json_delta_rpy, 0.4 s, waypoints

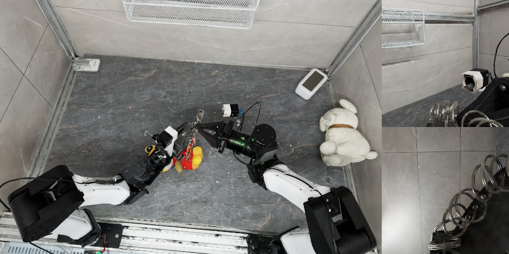R 300 -21 245, 29 96 3, -2 4 -100, 1. L 294 21 250, 79 -57 21, -57 -82 -8, 14. Camera -47 -12 924, 46 2 -89, 8 -100 1

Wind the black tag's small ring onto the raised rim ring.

{"right": {"position": {"x": 1.8, "y": -1.1, "z": 6.3}, "rotation": {"roll": -4.9, "pitch": -9.6, "yaw": -0.1}, "grip": 0.00}, "left": {"position": {"x": -25.5, "y": 33.8, "z": -10.9}, "rotation": {"roll": 1.0, "pitch": 1.1, "yaw": -0.2}, "grip": 0.30}}
